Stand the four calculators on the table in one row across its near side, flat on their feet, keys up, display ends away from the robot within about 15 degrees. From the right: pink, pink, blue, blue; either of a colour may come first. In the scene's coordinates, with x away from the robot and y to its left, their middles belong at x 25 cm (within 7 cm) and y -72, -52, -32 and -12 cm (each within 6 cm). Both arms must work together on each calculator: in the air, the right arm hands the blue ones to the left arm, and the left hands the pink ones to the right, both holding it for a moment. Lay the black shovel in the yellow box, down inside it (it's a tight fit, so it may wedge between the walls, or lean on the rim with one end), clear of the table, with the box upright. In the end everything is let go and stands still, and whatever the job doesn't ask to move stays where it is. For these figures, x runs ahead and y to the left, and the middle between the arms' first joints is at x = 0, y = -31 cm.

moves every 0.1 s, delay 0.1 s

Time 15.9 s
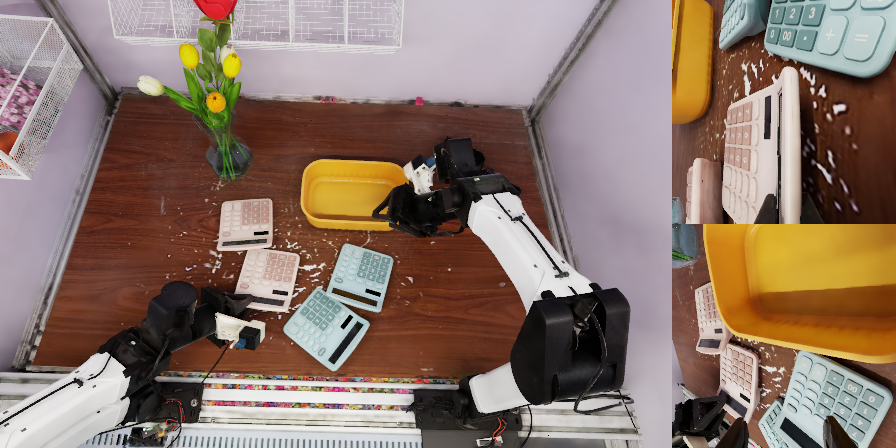C564 R526679341438576519576564489046 L461703306564560549490569429014

L501499494
L501499493
L500501491
L500500491
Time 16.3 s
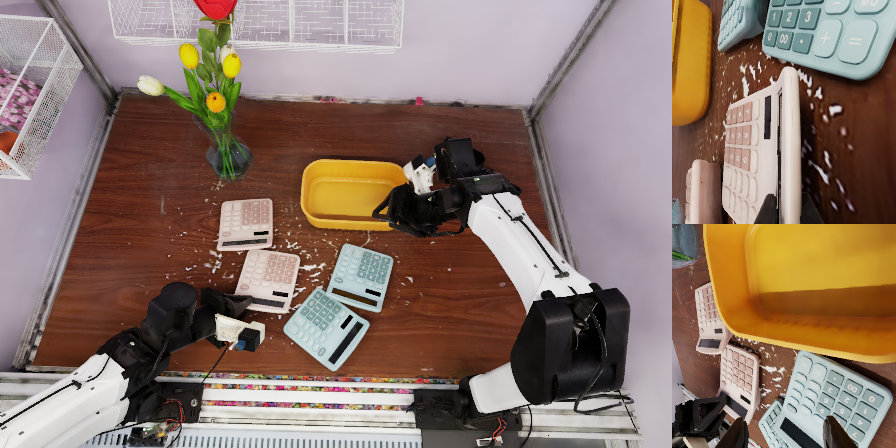C564 R526679341438576519576564489046 L461703305564560548489569428014

L499498492
L498497492499497501490
L498496493499497501490
L497495494500496501490
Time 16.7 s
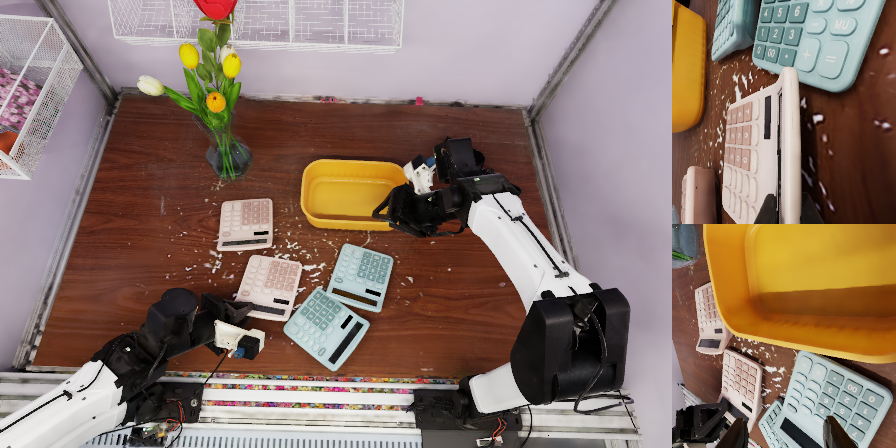C564 R526679341438576519576564489046 L462703301565561545487568428014

L497493497501496500490
L498487498501495500490
L499482499502495500490
L499474499502495499490
